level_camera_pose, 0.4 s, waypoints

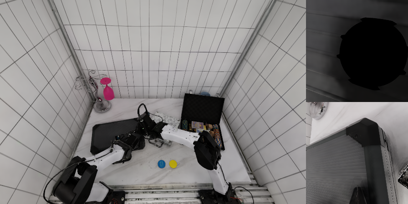R -82 763 462, -52 73 45, 84 54 9, 0. L -191 842 316, -34 90 27, 88 21 43, 0. Camera 877, 2 73 68, 100 -2 0
R480691366448573545584554509000 L452711329466590527588521543000

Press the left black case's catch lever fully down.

R482698364454579541587548506000 L454707327466589531588518544000
